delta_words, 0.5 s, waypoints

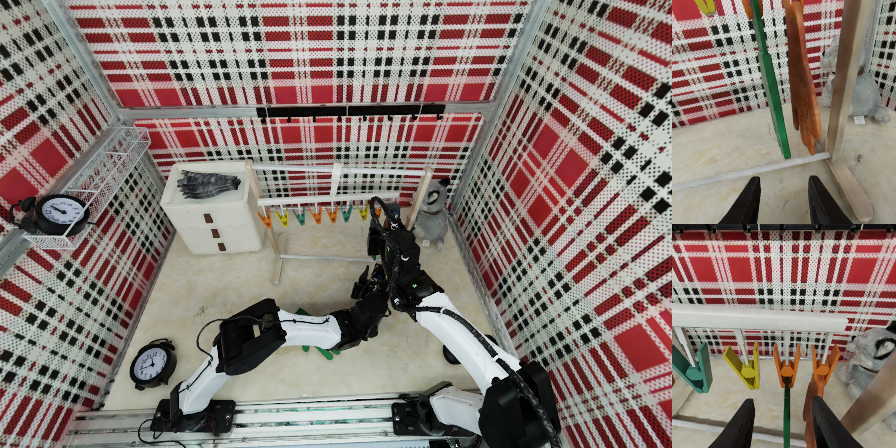R 121 577 521, -9 15 98, 100 1 9, 41. L 111 732 467, 19 9 98, 97 13 -20, 32. Camera 885, 0 75 67, 100 0 0

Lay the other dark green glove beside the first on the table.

R right 0 tipaway 0 open 1 L right 8 up 9 away 18 tipaway 4 ccw 3 open 1
